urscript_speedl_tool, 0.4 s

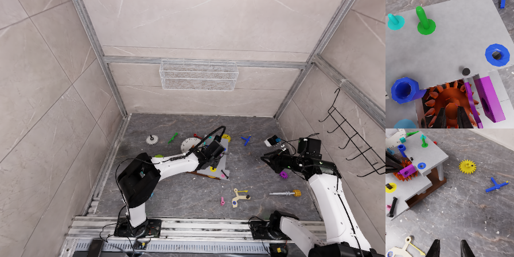R 353 625 372, -43 68 59, 80 -1 60, 23. L 123 726 434, 31 76 57, 88 1 -48, 13. Camera 849, 2 76 65, 100 -3 0

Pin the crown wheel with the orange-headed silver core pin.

speedl(in_tool([0.000, 0.000, 0.000, 0.00, 0.00, 0.00]), a=5) # right
rq_move(192) # right
speedl(in_tool([0.002, 0.007, -0.006, -0.01, 0.00, -0.02]), a=5) # left
rq_move(178) # left
